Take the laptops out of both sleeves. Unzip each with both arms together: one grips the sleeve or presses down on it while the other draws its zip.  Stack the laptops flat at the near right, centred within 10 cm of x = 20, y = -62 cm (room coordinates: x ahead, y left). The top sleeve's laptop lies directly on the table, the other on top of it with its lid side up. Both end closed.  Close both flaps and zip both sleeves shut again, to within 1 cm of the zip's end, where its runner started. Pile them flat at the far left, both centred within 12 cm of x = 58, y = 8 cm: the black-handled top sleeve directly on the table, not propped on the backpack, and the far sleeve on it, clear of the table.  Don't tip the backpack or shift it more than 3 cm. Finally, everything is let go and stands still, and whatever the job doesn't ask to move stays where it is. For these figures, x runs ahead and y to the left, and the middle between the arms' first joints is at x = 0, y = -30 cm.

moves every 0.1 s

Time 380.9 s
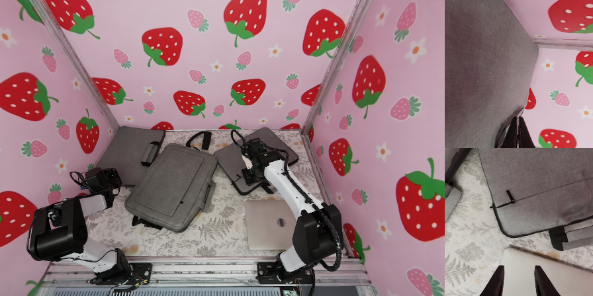C551 R526685352491596528595500532035 L364697375473544586489410543001

L525509512479510500500
L526509513479511500500
L528513513477512501500
L523514511479510501500
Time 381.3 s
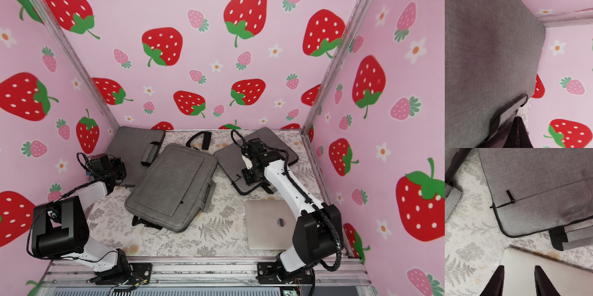C551 R526685352491596528595500532035 L372692383482554582498416555000

L525519512478511501500
L527525511475512501500
L523524509478510501500
L526522510480512502500
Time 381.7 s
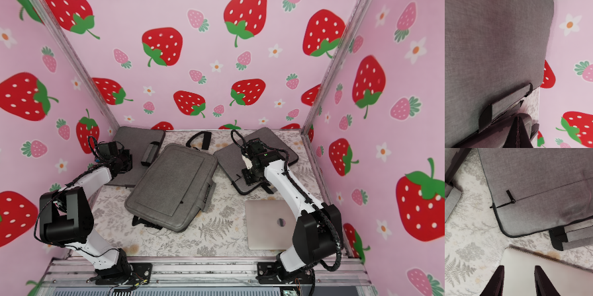C551 R526685352491596528595500532035 L380692391490566575507425566000

L528524510481513503500
L527523512482513503500
L530523515483514503500
L531524515482515503500
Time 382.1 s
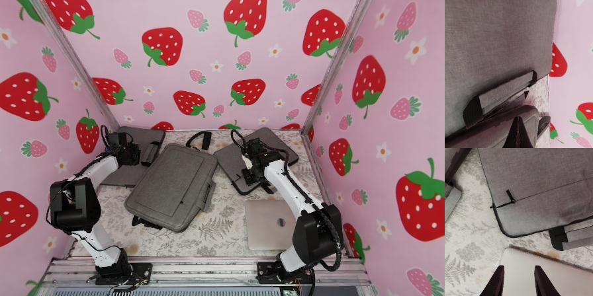C551 R526685352491596528595500532035 L389693398497573568519434572000

L530523515483515503500
L531526514482516504500
L532529512481517504500
L526528508482515504500
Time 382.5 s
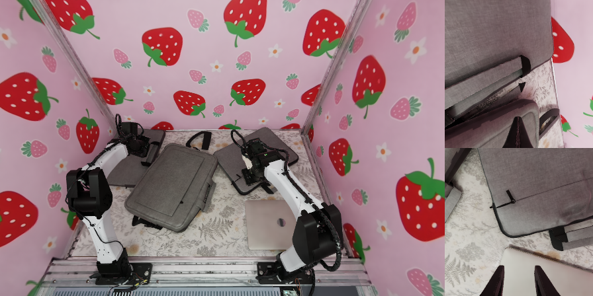C551 R526685352491596528595500532035 L399695408504579561533442574000

L525532505481517504500
L522534502479518504500
L516531499482514503500
L511538491485509502500
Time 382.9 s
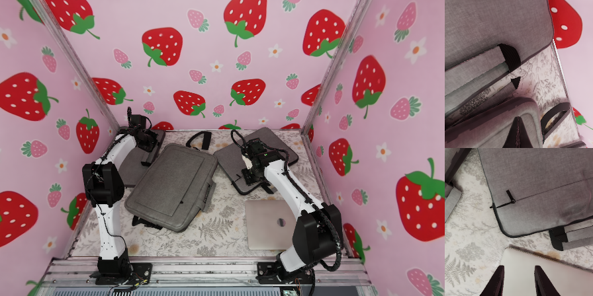C551 R526685352491596528595500532035 L405699415509585552546450573000

L508541484487505501500
L506539489490503501500
L504536490491502500500
L503536492492501500500
